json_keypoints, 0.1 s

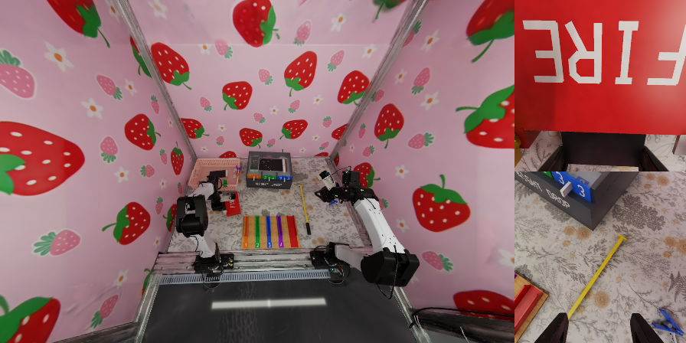R 291 -276 207, 55 32 -77, 50 -86 0, 55. L 313 316 26, 4 -6 -100, -98 -21 -3, 60. Camera -119 87 893, 63 -2 -77, -3 -100 0
{"right": {"points": [224.6, -314.6, 298.7, 271.9, -243.2, 206.7, 309.8, -308.2, 206.4]}, "left": {"points": [307.8, 322.6, 145.8, 273.7, 307.0, 25.1, 351.7, 324.0, 27.2]}}

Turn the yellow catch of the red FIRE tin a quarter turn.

{"right": {"points": [224.6, -314.8, 298.6, 271.6, -242.8, 206.6, 309.9, -308.4, 206.2]}, "left": {"points": [304.5, 322.3, 148.7, 288.3, 310.5, 28.8, 325.8, 318.8, 29.1]}}
